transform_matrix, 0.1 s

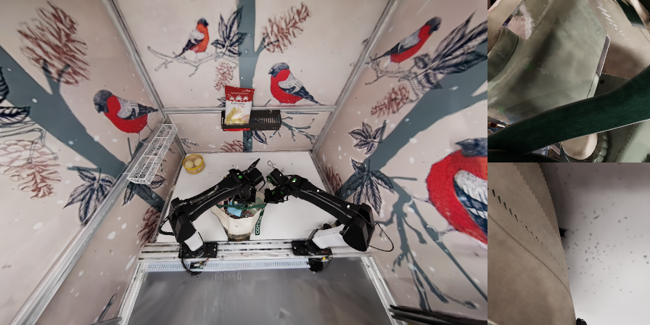R 206 -69 167, 9 38 -92, 7 -93 -37, 9. L 194 37 198, 10 -14 -99, -15 -98 12, 16. Camera -120 59 884, 65 -1 -76, -2 -100 0
right matrix: 0.993 0.073 0.092 0.206 0.033 -0.925 0.378 -0.069 0.113 -0.372 -0.921 0.167; gripper: 0.009
left matrix: 0.984 -0.153 0.096 0.194 -0.139 -0.980 -0.140 0.037 0.116 0.124 -0.985 0.198; gripper: 0.016

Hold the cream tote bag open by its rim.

right matrix: 0.993 0.064 0.095 0.204 0.021 -0.916 0.400 -0.068 0.113 -0.395 -0.911 0.168; gripper: 0.004
left matrix: 0.984 -0.132 0.122 0.195 -0.107 -0.976 -0.189 0.045 0.144 0.173 -0.974 0.240; gripper: 0.010
